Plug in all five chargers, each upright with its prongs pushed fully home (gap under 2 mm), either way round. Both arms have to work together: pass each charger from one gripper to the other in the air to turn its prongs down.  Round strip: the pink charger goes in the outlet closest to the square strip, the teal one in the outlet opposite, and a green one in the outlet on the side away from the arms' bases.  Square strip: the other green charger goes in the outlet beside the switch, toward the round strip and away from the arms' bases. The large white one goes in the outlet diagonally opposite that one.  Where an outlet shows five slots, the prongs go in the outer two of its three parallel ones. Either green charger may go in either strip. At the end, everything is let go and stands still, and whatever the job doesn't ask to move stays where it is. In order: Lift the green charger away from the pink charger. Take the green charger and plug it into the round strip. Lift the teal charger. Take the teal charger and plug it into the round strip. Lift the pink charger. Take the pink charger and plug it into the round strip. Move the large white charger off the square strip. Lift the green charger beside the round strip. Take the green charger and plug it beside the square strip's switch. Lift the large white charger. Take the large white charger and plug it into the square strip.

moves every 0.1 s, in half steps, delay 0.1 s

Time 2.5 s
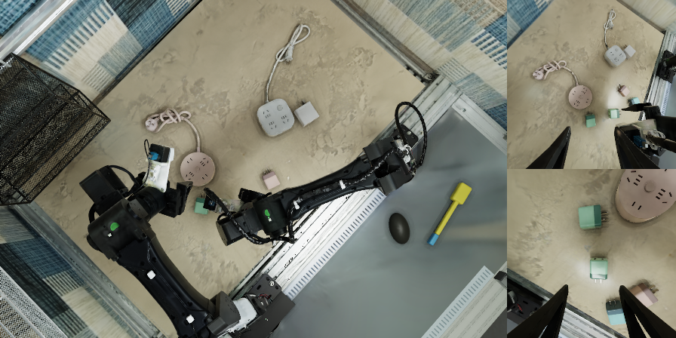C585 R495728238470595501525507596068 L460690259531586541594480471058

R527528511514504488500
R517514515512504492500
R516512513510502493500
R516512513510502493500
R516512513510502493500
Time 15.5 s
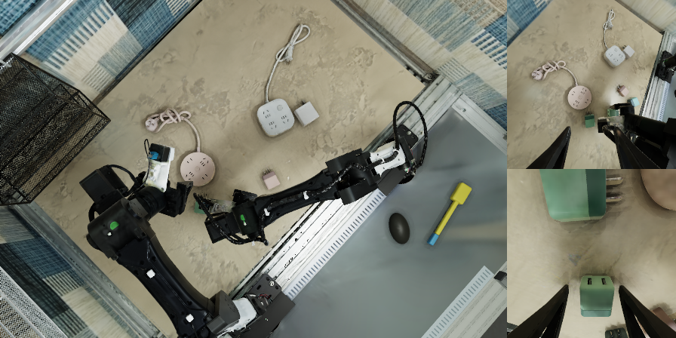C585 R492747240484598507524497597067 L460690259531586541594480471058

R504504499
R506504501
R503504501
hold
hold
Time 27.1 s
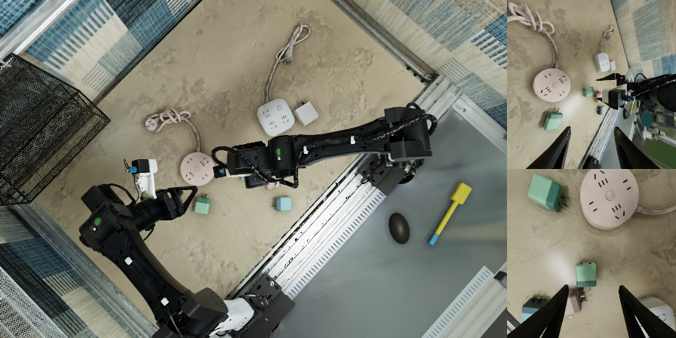C585 R498733270466594497480495598067 L463702254560567543572431507058

R529524493496494479500 L499482506505496497500
R523522495499496484500 L499486506
R518520495500496486500 L499490503
R517520496500496486500 L500494500
R513518498501498487500 L500496500
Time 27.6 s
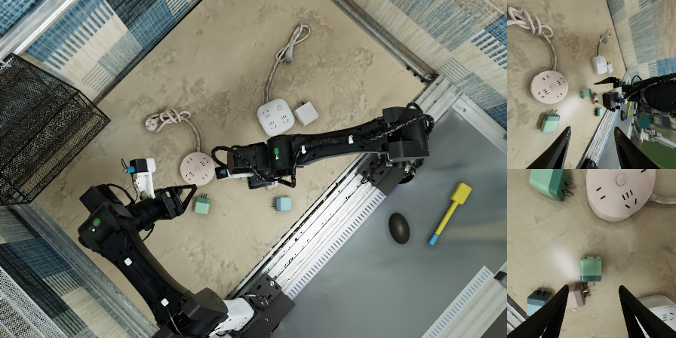C585 R501734269472596495478499598067 L464700255561565546570429507058

R509512499499498491500
R506504498
hold
hold
hold
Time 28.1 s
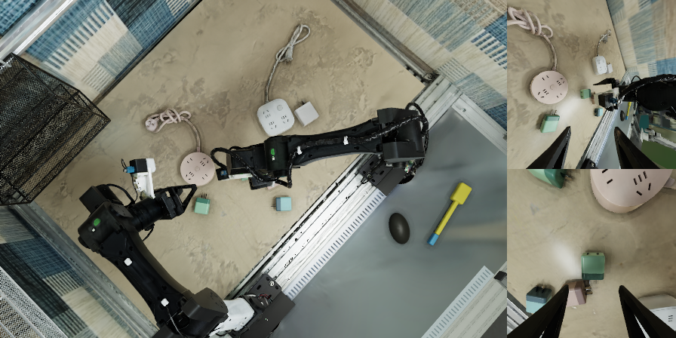C585 R503736269477597494477500597067 L464700255561564546570429507058

hold
hold
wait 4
R496514498
R494528494
R491540494
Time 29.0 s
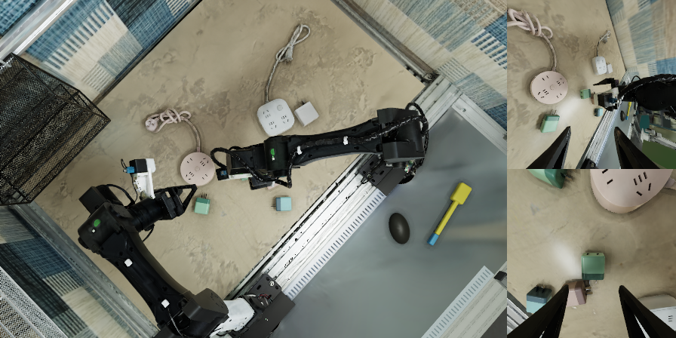C585 R502736269477597494477500597067 L464700255561565546570429507058

R491546497
R492550498
R493550497
R493546497
R496544498
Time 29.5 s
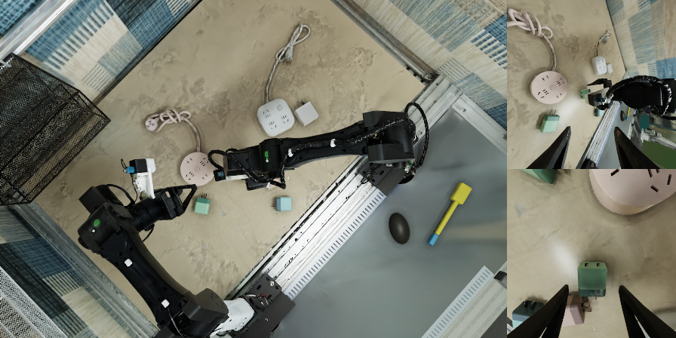C585 R500743268477597494477501597067 L464700255561565546570429507058

R499532498
R502522499
R503514498
R504512499
R507510500
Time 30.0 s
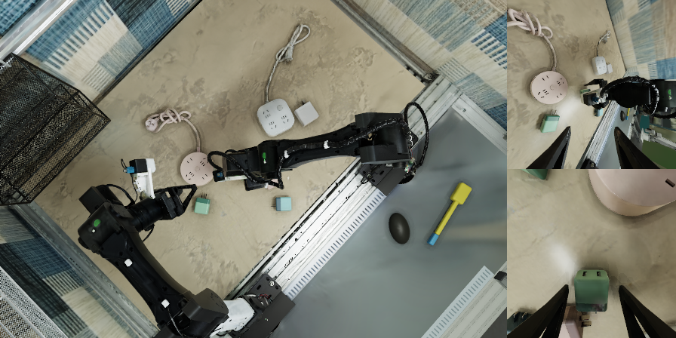C585 R499747268476597494477500597067 L464700255561565546570429507058

R504506499
hold
hold
hold
R502502499502500499460
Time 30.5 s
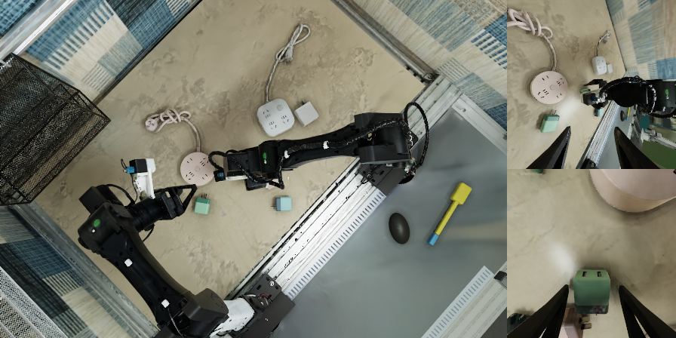C585 R499748268476597494477500597067 L464700255561565546570429507058

R502502499502500499460
R502502499502500499460
R502502499502498499462
R502502499500498500462
R502502499500498500462
